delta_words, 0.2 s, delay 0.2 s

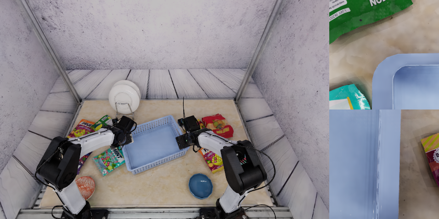R 105 825 499, -19 88 45, 92 -1 40, 66. L -249 827 501, -19 88 44, 93 1 37, 66. Camera 893, -1 75 66, 100 1 0

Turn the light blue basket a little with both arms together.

R right 0 close 63 L close 63
